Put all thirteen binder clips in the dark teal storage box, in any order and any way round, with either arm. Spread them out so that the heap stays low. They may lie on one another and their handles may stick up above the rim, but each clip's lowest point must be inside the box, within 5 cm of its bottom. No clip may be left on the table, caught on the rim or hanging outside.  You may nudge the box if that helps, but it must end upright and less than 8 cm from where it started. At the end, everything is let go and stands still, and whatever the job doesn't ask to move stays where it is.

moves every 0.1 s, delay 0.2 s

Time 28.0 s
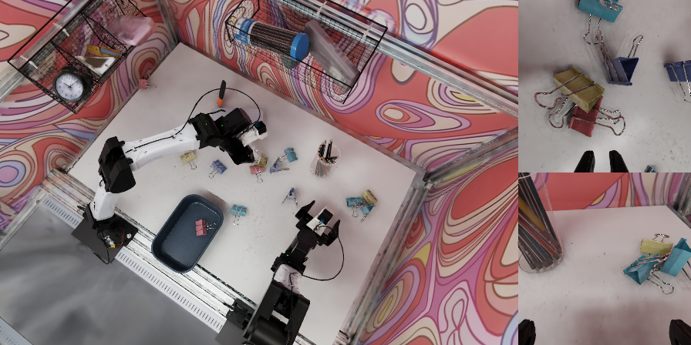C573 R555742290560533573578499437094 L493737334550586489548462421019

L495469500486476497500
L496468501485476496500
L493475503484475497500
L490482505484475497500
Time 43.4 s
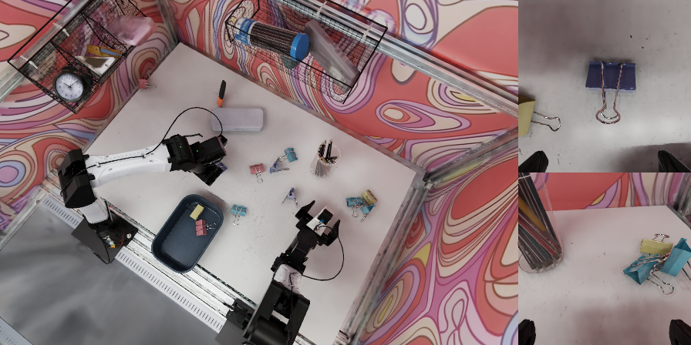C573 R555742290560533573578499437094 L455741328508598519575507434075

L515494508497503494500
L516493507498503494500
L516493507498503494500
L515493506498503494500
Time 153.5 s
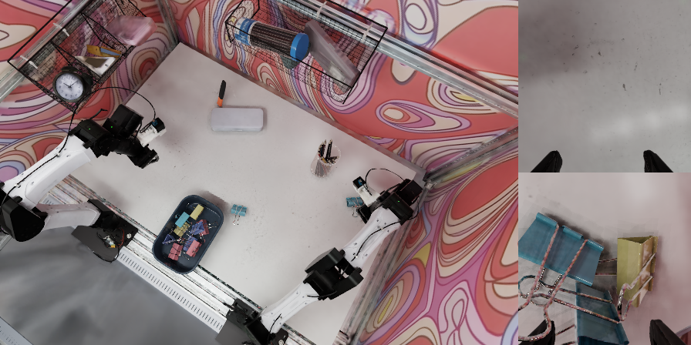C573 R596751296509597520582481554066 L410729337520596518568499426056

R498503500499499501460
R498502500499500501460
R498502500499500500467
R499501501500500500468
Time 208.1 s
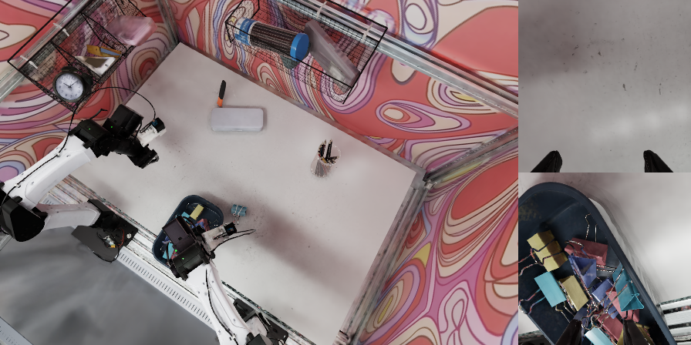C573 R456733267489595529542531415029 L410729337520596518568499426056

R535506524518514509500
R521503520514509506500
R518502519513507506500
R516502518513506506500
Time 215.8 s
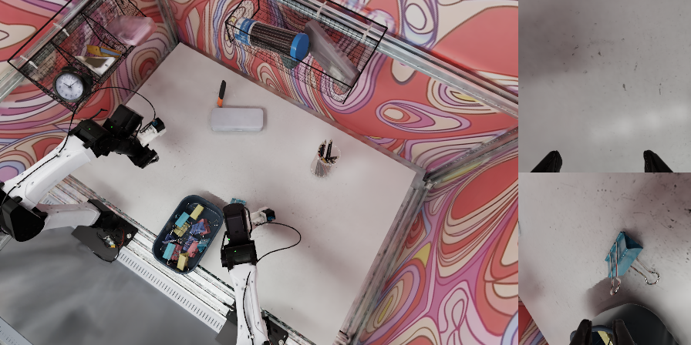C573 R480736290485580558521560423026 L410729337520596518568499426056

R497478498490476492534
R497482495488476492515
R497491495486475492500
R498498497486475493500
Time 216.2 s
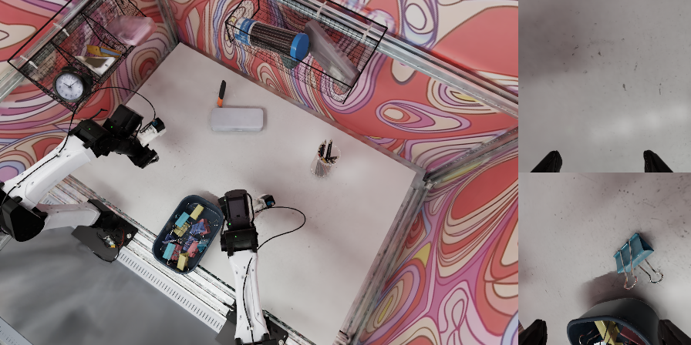C573 R480729293482586548543550425078 L410729337520596518568499426056

R498507498486475493500
R498511497486476493500
R498511497487476493500
R499509499488476493500
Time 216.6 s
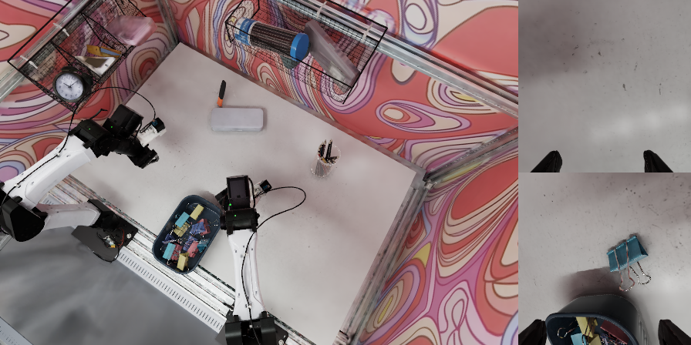C573 R480730295482592533561537430078 L410729337520596518568499426056

R500508501489476493500
R501508502489476493500
R500504499492482496500
R501503498492484496500
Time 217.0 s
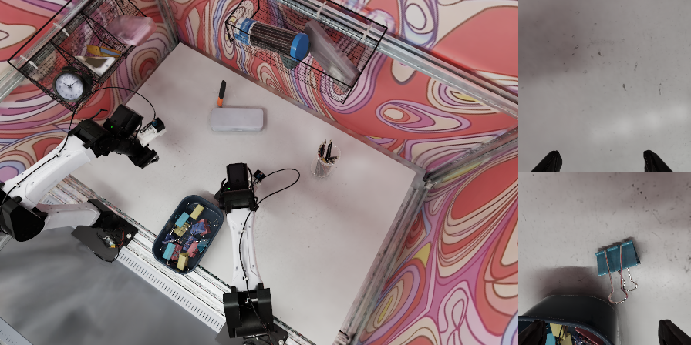C573 R480735297483597518578524443078 L410729337520596518568499426056

R502501499492485496500
R502500502492486495500
R501500500494489497500
R502500497493490497500
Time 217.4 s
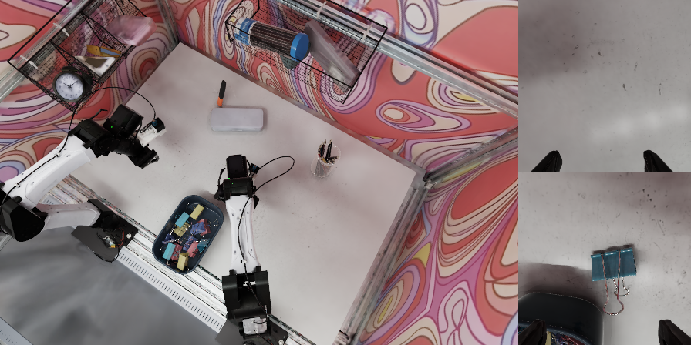C573 R480738299486599509588517455078 L410729337520596518568499426056

R502500497493490496500
R502500501493489496500
R502502500493489496500
R500500497494492497500
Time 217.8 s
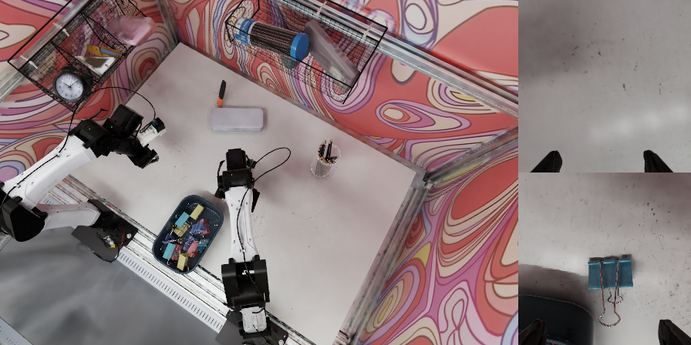C573 R481739301489599504592511463078 L410729337520596518568499426056

R499497495495495499500
R498495494496497500500
R497495495497498500500
R497496496
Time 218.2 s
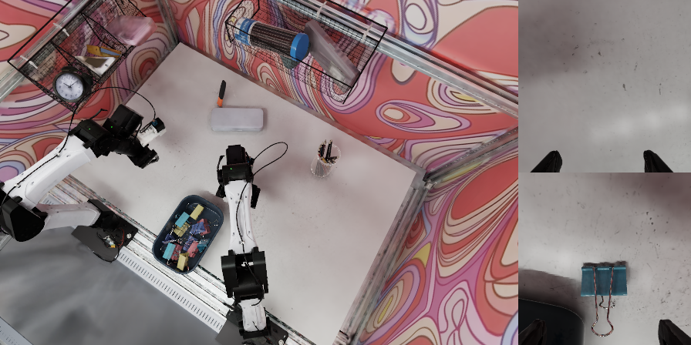C573 R482741302492600500595507470078 L410729337520596518568499426056

R497497496
R497497497
R497498497
R498499498
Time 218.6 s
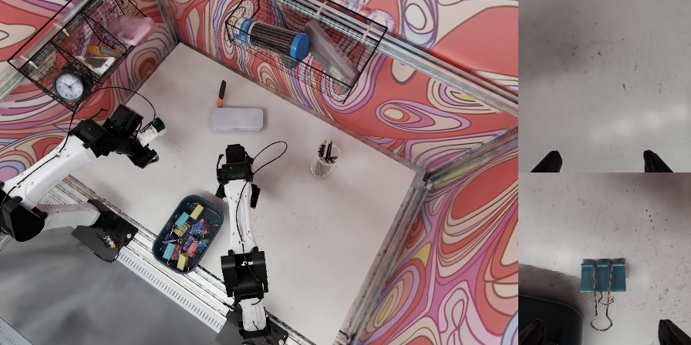C573 R482740302493600498595506471078 L410729337520596518568499426056

hold
hold
hold
hold
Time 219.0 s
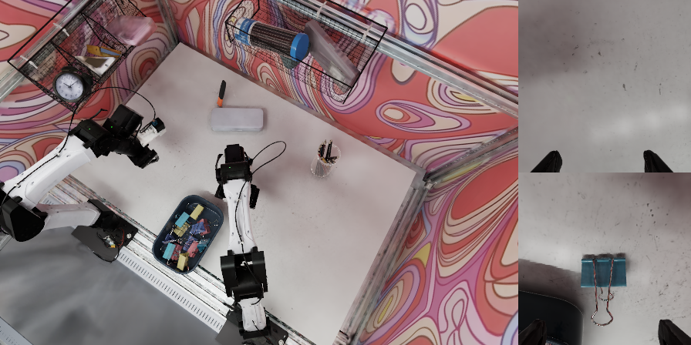C573 R482739301493600497596506471078 L410729337520596518568499426056

R500512500500502501500
R500524499499504501500
R500532498498505501500
R499534497498506501500
R498530500499506502500
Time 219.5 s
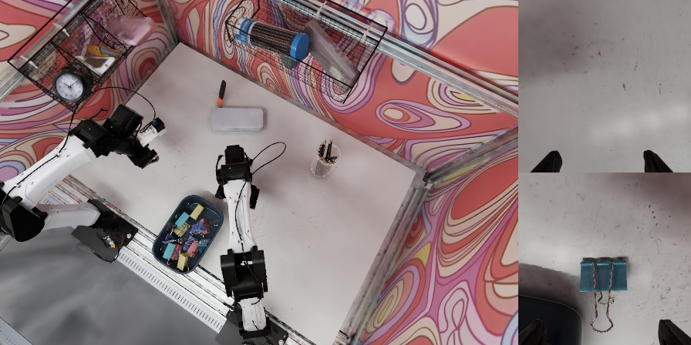C573 R482742301493600496595506471078 L410729337520596518568499426056

R499520501500505502500
R499516502501504502500
R499515500501504501500
R499516498500504501500
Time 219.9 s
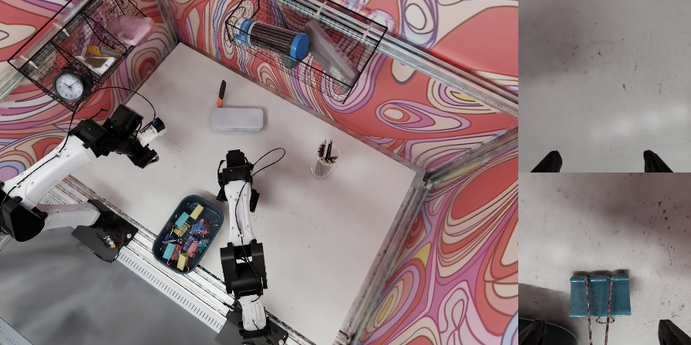C573 R482750300492600495595505468078 L410729337520596518568499426056

R499515498499503501500
R499514499500503501500
R499515498499503501500
R499515496499503501500
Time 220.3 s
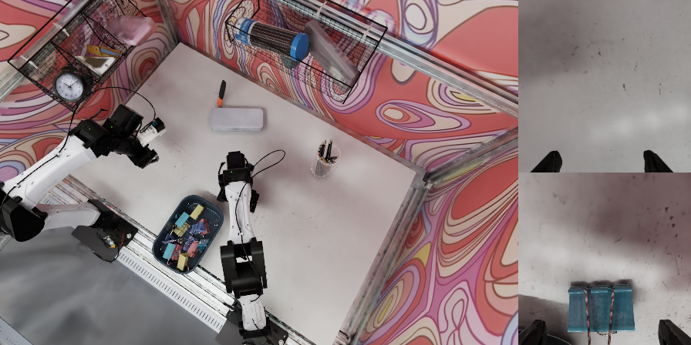C573 R482753301492600496594506467078 L410729337520596518568499426056

R499512497499503501500
R499510496
R499507497
R499506496
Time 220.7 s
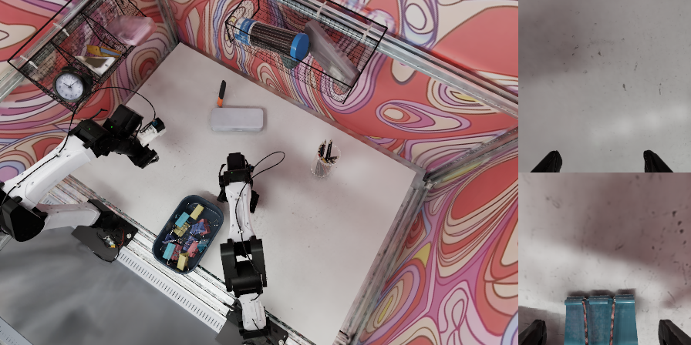C573 R481755301492600496594506467078 L410729337520596518568499426056

R499506496
R499506495
R500505496
R500503498
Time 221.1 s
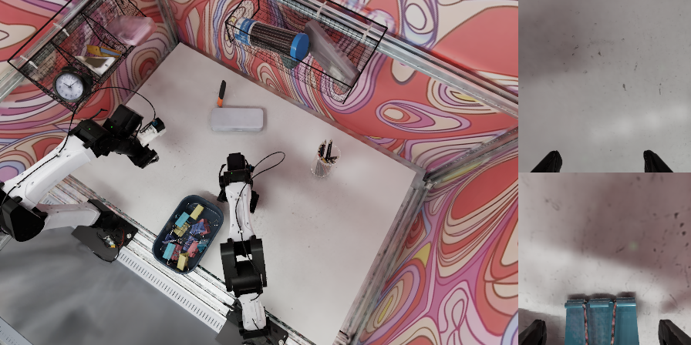C573 R481756300492600496594506466078 L410729337520596518568499426056

hold
R500500500500500500460
R500500500500500500460
R500500500500500500460
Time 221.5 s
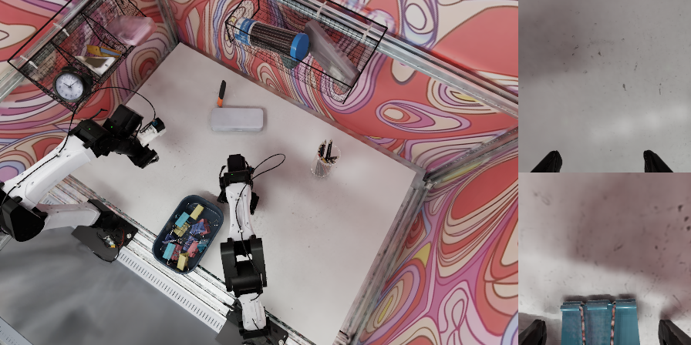C573 R481757300491599495593507465070 L410729337520596518568499426056

R501500499500500500460
R500500499500500500460
R500500499500500500460
hold
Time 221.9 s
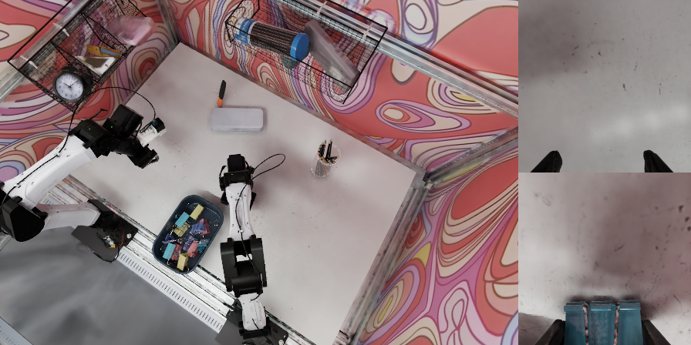C573 R481757300491599495593507464051 L410729337520596518568499426056

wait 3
R501482499500498499509
R501465499501497498500
R501448500503492496500
R500435504507488495500
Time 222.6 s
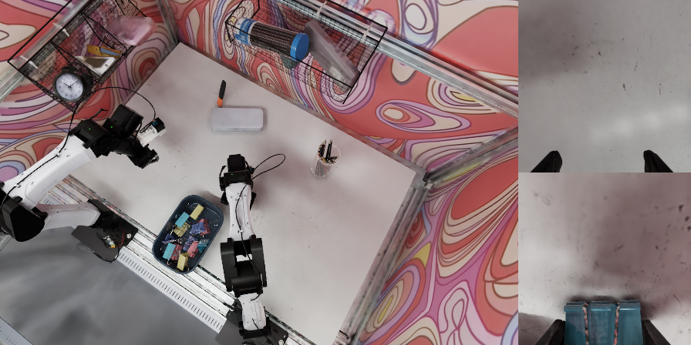C573 R481757299491599494593506464051 L410729337520596518568499426056

R495429500509484493500
R492430494509482492500
R484444486507482491500
R478458481506483491500
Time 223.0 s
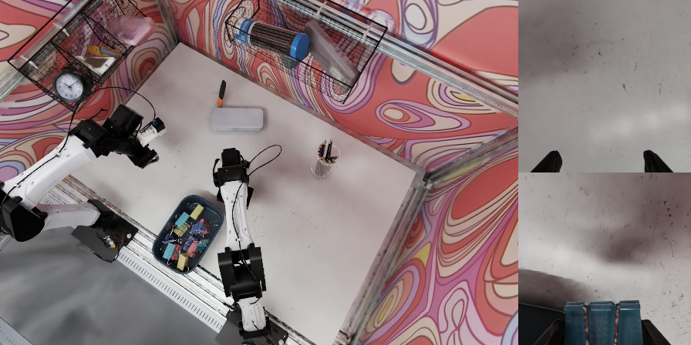C573 R479743300494600497596505473051 L410729337520596518568499426056

R474473478506485492500
R472482478508486492500
R472489479508487492500
R471491484510487493500
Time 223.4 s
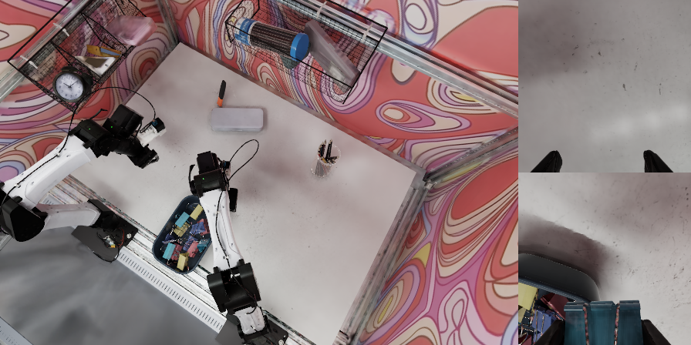C573 R470734294501600501600499490051 L410729337520596518568499426056

R469491489512488494500
R469491489512489494500
R468490490513490494500
R467489491513490495500
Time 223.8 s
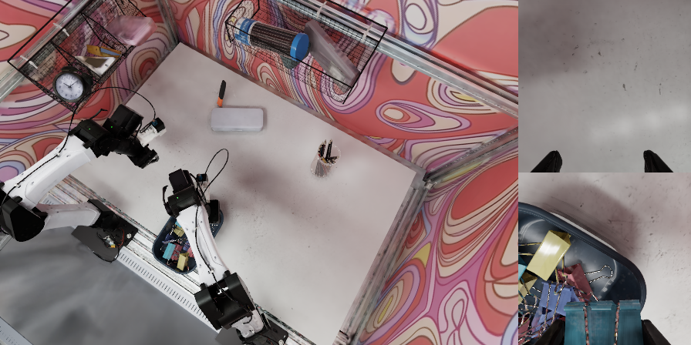C573 R458735285507600505599492507051 L410729337520596518568499426056

R467490491513490495500
R468491492513491495500
R480490498511495497500
R484495500510497497500
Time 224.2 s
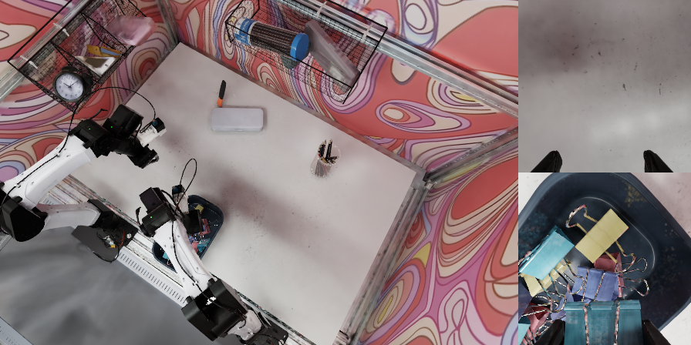C573 R446736279511599513597486521051 L410729337520596518568499426056

R487500501509498498500
R486504501508497497500
R489501502506498498500
R494504506506499499500
